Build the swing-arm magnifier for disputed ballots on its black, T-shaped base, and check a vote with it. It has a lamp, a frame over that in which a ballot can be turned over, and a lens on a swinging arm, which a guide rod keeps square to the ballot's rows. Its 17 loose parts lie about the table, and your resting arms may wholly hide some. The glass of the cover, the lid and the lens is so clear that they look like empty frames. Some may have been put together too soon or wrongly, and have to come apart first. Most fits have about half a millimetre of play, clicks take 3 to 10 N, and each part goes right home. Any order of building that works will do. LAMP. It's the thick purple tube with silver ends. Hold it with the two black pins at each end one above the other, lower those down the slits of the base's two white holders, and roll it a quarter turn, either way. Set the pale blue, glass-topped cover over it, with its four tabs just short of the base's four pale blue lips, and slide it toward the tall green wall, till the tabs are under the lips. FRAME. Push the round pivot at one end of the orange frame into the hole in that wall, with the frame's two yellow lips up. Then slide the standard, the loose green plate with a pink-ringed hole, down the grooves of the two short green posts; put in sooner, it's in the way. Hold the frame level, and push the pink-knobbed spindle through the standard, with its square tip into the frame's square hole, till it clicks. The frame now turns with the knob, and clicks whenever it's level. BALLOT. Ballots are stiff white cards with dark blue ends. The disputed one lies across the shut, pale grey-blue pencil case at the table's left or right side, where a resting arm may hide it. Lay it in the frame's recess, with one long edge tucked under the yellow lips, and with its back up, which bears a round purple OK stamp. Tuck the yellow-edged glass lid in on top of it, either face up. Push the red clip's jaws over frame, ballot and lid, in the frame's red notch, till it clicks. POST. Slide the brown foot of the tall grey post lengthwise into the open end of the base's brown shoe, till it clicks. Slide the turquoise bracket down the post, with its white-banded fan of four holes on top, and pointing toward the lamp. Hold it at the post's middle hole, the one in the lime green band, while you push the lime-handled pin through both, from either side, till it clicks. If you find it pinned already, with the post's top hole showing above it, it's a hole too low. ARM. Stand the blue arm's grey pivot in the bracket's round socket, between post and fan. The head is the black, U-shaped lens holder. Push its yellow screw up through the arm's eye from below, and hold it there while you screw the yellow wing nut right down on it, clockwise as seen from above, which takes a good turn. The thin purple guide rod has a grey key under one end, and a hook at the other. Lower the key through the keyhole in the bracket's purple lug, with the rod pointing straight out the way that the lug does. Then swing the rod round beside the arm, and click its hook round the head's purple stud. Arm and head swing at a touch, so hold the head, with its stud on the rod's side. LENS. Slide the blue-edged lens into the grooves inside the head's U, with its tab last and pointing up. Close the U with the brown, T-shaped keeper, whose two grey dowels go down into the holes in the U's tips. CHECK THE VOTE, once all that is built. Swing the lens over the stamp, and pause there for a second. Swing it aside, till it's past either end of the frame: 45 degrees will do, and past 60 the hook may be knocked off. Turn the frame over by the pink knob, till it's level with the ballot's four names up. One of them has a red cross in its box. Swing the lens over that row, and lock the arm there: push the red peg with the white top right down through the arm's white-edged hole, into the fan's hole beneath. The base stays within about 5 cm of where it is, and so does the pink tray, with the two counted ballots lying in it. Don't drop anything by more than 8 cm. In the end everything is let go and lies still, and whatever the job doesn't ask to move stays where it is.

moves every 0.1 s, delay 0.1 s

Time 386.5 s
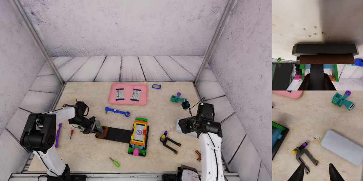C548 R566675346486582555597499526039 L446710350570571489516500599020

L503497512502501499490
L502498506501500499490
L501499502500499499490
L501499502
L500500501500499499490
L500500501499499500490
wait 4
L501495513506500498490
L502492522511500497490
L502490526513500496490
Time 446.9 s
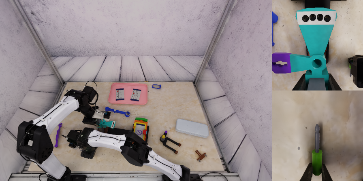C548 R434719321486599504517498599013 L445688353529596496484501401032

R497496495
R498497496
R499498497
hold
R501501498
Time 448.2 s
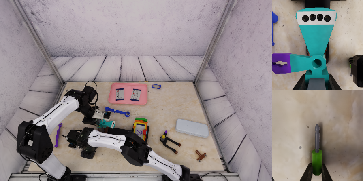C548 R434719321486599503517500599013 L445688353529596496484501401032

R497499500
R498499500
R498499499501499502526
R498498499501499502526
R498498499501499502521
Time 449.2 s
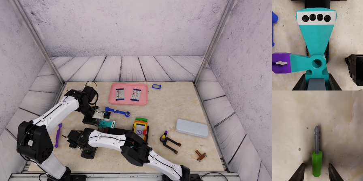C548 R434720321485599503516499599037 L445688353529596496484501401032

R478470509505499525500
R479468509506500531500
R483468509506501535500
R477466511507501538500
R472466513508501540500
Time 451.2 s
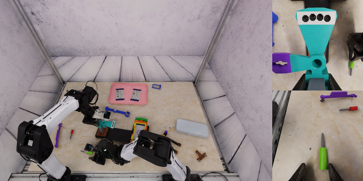C548 R434717318417554512514499599037 L445688353529596496484501401032

R495495510500503504500
R496496509499502503500
R496496506500502503500
R496495504
R496495502
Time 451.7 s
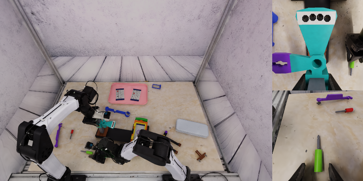C548 R434717320416552514516500599037 L445688353529596496484501401032

R497496501
R498498501
hold
hold
hold
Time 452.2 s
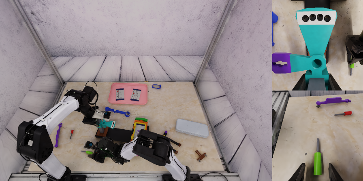C548 R433716320415550514516500599037 L445688353529596496484501401032

R500503500
R500506501
R500506501
R500507501
R500506501
R500506501
R500504501
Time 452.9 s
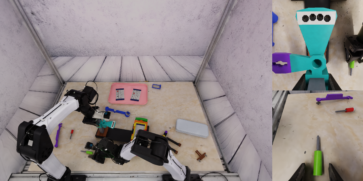C548 R433719320415551514516500599037 L445688353529596496484501401032

hold
hold
R502501500
R502501500500501500462
R502501500500501500462
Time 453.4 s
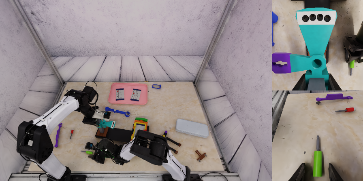C548 R432719321415550514516500599027 L445688353529596496484501401032

R502502500500500500483
R502502500500500499488
R502503499500500499488
R502503500500500499488
R502503499
R502503499
R502502500
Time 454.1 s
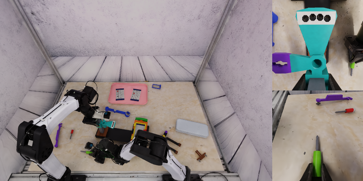C548 R432719321415550514516500599013 L445688353529596496484501401032

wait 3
R501494500
R502486500
R501480501
R500473501
R500465497498503499490
R499457493497506499490
R500453492493513500490
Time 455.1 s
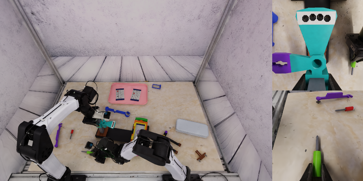C548 R434716320417553514518501598013 L445688353529596496484501401032

R501454490490519501490
R504457487488523502490
R508459487487526502490
R513459489488527502490
R515457490488528504490
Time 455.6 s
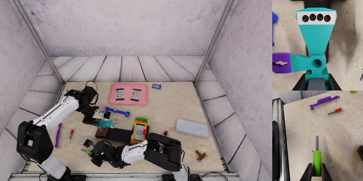C548 R437705316422557526539511592013 L445688353529596496484501401032

R518455492489528505490
R520453492490529507490
R522454493492529508490
R522455495493528510490
R521458498494528512490
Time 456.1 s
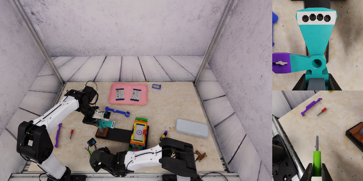C548 R443694311431559542564523574013 L445688353529596496484501401032

R520459501494528513490
R516460503495527514490
R514460504496527516490
R511465506497526517490
R509470507497526517490
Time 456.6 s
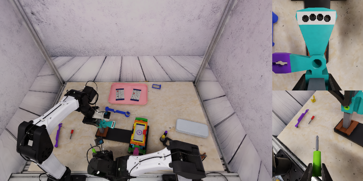C548 R449687310439555557579536550013 L445688353529596496484501401032

R506472509498525518490
R502474510498525518490
R498480512499524519490
R494486513499523519490
R493492517500523520490
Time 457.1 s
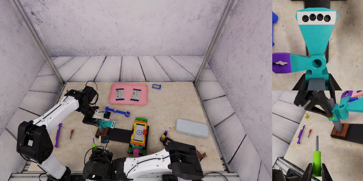C548 R449681314448546572581553525013 L445688353529596496484501401032

R490493521501524521490
R489494522501524523490
R489495522502523523490
R491496523502523523490
R492498522503522522490
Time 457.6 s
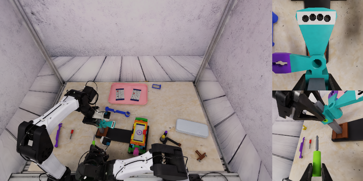C548 R445686320459538583572569505013 L445688353529596496484501401032

R492499520503520521490
R495499518504518519490
R497497515504515517490
R499492511503511513490
R500490510503508509490
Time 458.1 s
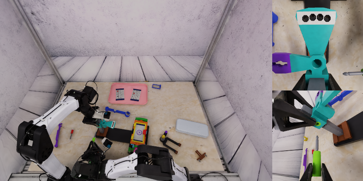C548 R442692326469530590557582493013 L445688353529596496484501401032

R501489509502505505490
R502492510502504503490
R502495510502503501490
R503498510502503500490
R503501509502502498490
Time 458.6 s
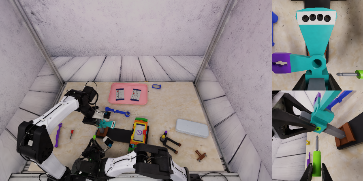C548 R442690329471527592551586491013 L445688353529596496484501401032

R503502506502501497490
R503502503502501496490
R502501501501500496490
R502500500501500497490
R502500500501500497490
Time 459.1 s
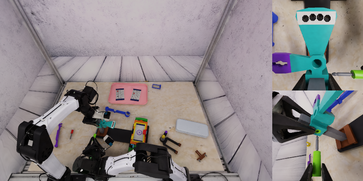C548 R442691331472526592550586491013 L445688353529596496484501401032

R502500500501500497490
R502500500501501497490
R502500500
R502500500
hold
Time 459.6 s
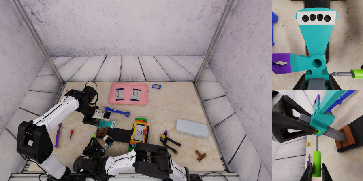C548 R442691331472526592552585491013 L445688353529596496484501401032

hold
hold
hold
R499498500
R498497500
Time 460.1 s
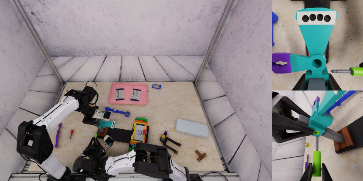C548 R443691331473526593553584491013 L445688353529596496484501401032

R498497500
R498498500
hold
hold
hold
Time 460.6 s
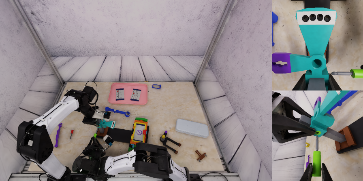C548 R442691331473526593553585491013 L445688353529596496484501401032

hold
R500501501500500499508
R501500503
R501501505
R502501506501500498500
R502501506
R501501505
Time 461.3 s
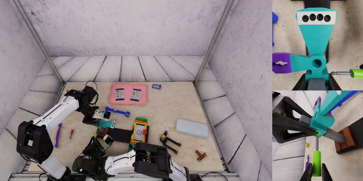C548 R442691332474526593554584492014 L445688353529596496484501401032

R501501504
R501502503
R501502503
R501502502
R501503501
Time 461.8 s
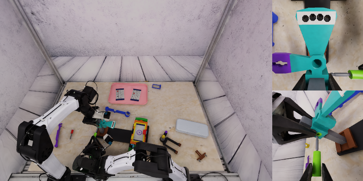C548 R442690333474525593554584492014 L445688353529596496484501401032

R501503500
R501503500
R501503500
hold
hold
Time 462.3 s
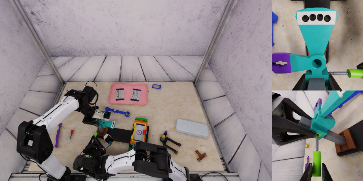C548 R443691333474525593554584492014 L445688353529596496484501401032

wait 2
R500499501
R500498503
R501499504
R501500505
R501499503
R500498501
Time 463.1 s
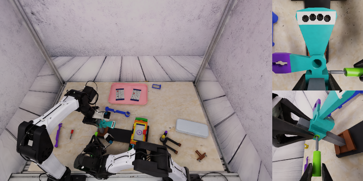C548 R443691334474526593554583492014 L445688353529596496484501401032

hold
hold
R500498501
R500498501
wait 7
R500498502
R500498504
R501498506
R501498507
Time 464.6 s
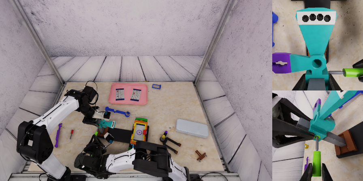C548 R443691335474526593554583492014 L445688353529596497484501401032

R501499507
R502499507
R501500504
R501499502
hold
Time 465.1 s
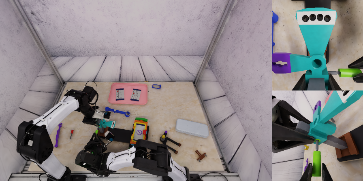C548 R443691337474526593554584492014 L445688353529596497484501401032

hold
R500499504
R500499507
R501499511
R501499512
R501499512
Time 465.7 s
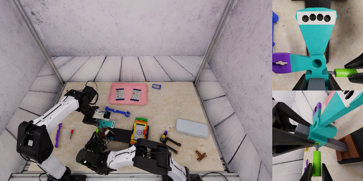C548 R444691339474526593554583492014 L445688353529596497484501401032

R501499511
R506498512501501500500
R511496515502505500500
R510496513502505500500
R513495516502506500500
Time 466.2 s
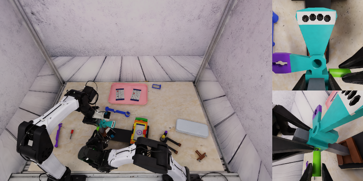C548 R444691342474525593554584493014 L445688353529596497484501401032

R516494519502508500500
R516494518502508500500
R518494520503509499500
R520493521503510499500
R522493523504511499500
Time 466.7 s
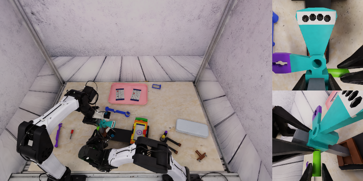C548 R444691343474525593554584492014 L445688353529596497484501401032

R523493525504512499500
R524493525504512499500
R525493526504513499500
R525493526504513499500
R525493526504513499500
R525493526504513499500
R525492526504513499500
R525493526504513499500
R525493526504513499500
R525492526504513499500
R525492526504513499500
R516495516502508499500
R508497508501504500500 L500500500
R502499502500501500500
R500500500500500500500
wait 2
R501499501500500500516 L500500500500500500517
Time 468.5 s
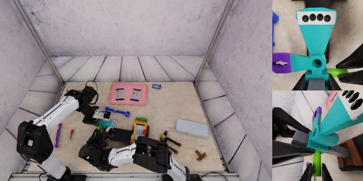C548 R444691343474525593554584492014 L446688353529596497484502401032

R501499501500500500516 L500500500500500500517
R501499500500500500511 L501500502501500500511
R499498498 L502500505
R499498499 L501500505
R499498499 L501499505
R500498493 L499494505
R501498488 L498490504
R501497485 L497486504
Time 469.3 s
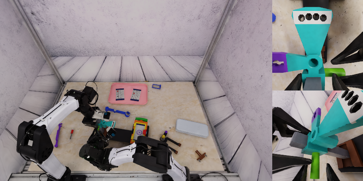C548 R445692344475525593554584492029 L445688352529596495484500401048

R502497484500500500500 L497486502
R502495485 L496489500
R503492486 L495491500
R505490488 L494491501
R505489488 L495489503
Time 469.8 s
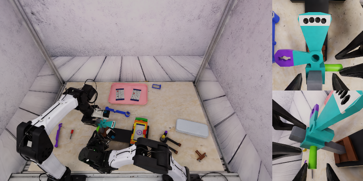C548 R445692340474526593556583492029 L445684352529596496484500401048

R505489488 L495489503
R504490490 L496493502
R503492492 L496496501
R503493494 L497498501
R502494495 L497498502
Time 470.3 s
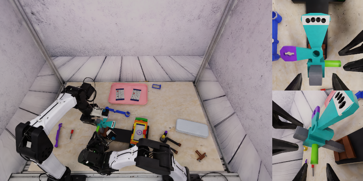C548 R446691338474526593556583492029 L444682353529596496485500401048

R502494495 L498498503
R502493495 L498498503
R502494495 L498499503
R501495497
R501498499
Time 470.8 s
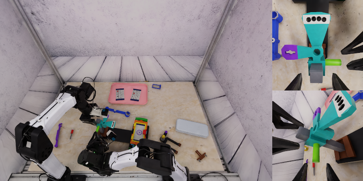C548 R446689337474526593554583492029 L444681353529596496484501401048

hold
hold
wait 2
R505498488499499497506 L496490496498500501500
R511494476499499493506 L493481493495500502500
R515488464497495488500 L489472495497494501500
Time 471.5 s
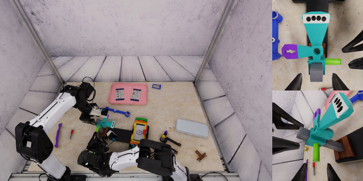C548 R447689336475526593556583492033 L443680353529596496484501401048

R516484460496492484500 L486470496499488500500
R516487469496493484500 L487477495499487500500
R522490473496493481500 L485482497501483499500
R524491474495492479500 L484484500504480498500
R522490476495492481500 L485486500505481498500
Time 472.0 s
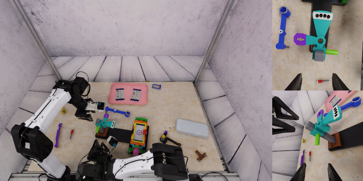C548 R453682322471533590569572495035 L439672355530595499496500400048

R517488481494490480500 L483489500505479497500
R512489486494489478500 L482492501505477497500
R507493496492488474500 L478494501505473496500
R503494503491487472500 L478493501506472496500
R498498509490486471500 L478493500506472495500
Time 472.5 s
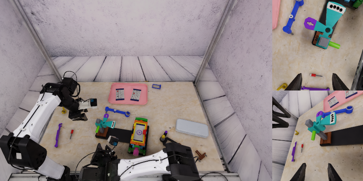C548 R459676316470545584584555500035 L430669354531595510523503403048

R495501515490485471500 L479493501506472495500
R492504519489483471500 L478495501506472495500
R488507520488481471500 L479496501507472494500
R484511524488478471500 L479497500507472494500
R481512527487476472500 L480497501507472494500
